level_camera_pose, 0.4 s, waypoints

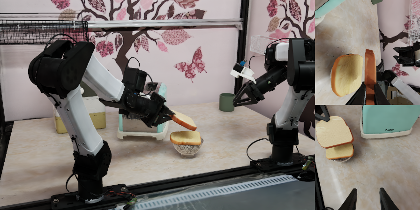R 279 321 1128, -77 62 16, 20 1 98, 37. L 45 343 1043, 73 41 55, 47 -88 4, 10. Camera 488, 0 28 96, 100 0 0
R570580532423562516520501598037 L511586511573541555547412504010

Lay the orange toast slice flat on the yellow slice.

R570580532423562516520501598038 L514586510576538552543410503000
